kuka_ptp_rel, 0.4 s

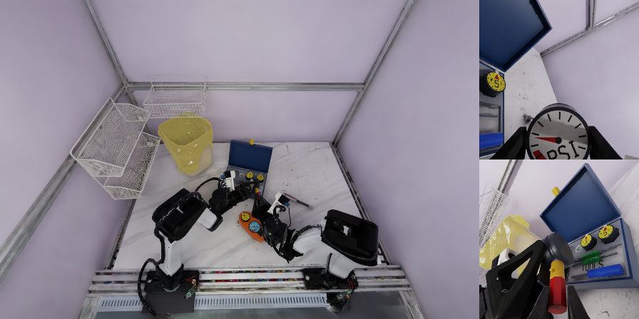R joints 62 97 25 64 49 56, 282 -36 147, 97 23 -9, 8 -65 -76, 14. L joints -37 111 35 76 15 -63, 345 -14 148, 61 -79 0, -36 -27 89, 52. Camera -128 64 901, 64 -2 -77, -2 -100 2

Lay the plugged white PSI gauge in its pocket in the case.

R: PTP_REL {A1 -0.20, A2 0.18, A3 -0.40, A4 0.87, A5 -0.38, A6 -0.56}
R: GRIP(40.1)
L: PTP_REL {A1 0.08, A2 0.19, A3 -0.02, A4 0.24, A5 0.26, A6 -0.02}
L: GRIP(10.2)
